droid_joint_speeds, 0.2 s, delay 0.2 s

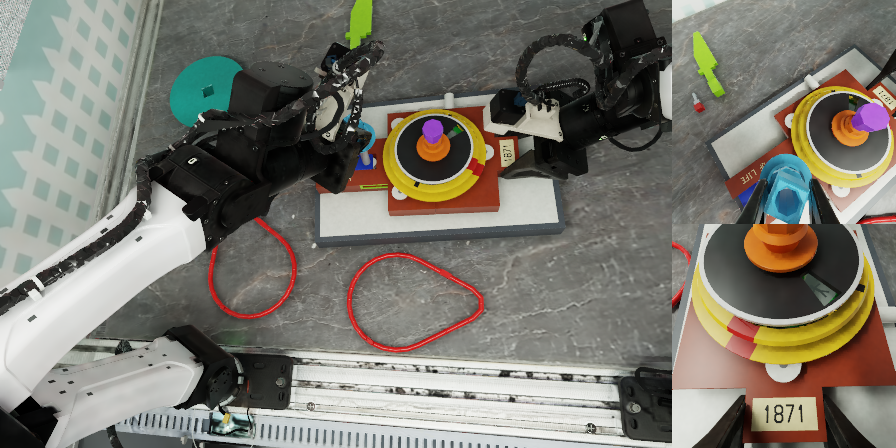R joints 17 109 62 -28 -44 -69, 318 -85 51, -3 71 -70, 100 3 -1, 50. L joints -32 72 46 -19 1 2, 301 116 153, 59 -38 -71, -55 -84 -1, 25. Camera -1 3 712, 31 21 -93, 7 -98 -20

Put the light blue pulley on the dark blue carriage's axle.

[0.00, 0.00, 0.00, 0.00, 0.00, 0.01, 0.90, 0.01, -0.02, -0.03, 0.03, 0.01, 0.01, 1.00]
